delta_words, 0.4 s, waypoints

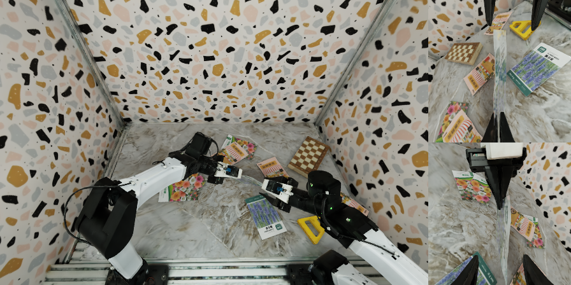R 183 584 292, -69 46 56, 37 -45 82, 50. L 85 616 355, 86 51 1, -24 42 -87, 3. Camera 795, 1 77 64, 100 -1 0

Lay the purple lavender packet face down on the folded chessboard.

R left 14 down 10 away 20 cw 2 close 5 L right 0 tipaway 0 close 3
